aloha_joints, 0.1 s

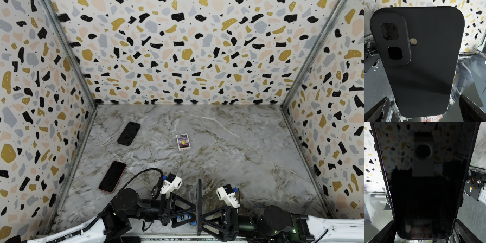R joints 85 35 20 12 0 91, 22 -10 259, 9 99 -4, -1 -4 -100, 74. L joints -58 39 13 32 38 -94, 49 25 259, -11 -99 8, -1 8 100, 87. Camera -138 62 889, 65 -1 -76, 0 -100 1
[-1.004, 0.683, 0.223, 0.562, 0.661, -1.633, 0.94, 1.491, 0.607, 0.352, 0.212, -0.003, 1.589, 0.79]

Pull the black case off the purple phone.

[-1.032, 0.719, 0.231, 0.587, 0.634, -1.628, 0.95, 1.491, 0.607, 0.352, 0.212, -0.003, 1.589, 0.67]
